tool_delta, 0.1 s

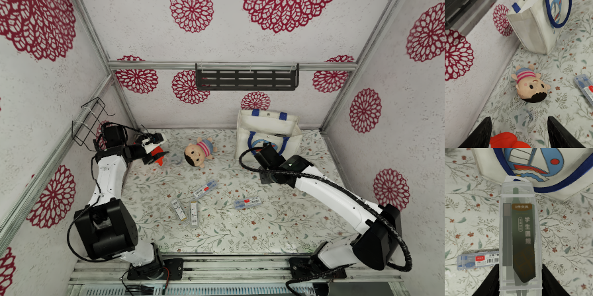R 194 681 436, 6 83 56, 98 -15 12, 40. L -242 619 525, 63 45 63, 43 47 -77, 58. Camera 886, 0 77 64, 100 0 0

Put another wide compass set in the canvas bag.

R542515455504509471460 L500500500500500500499
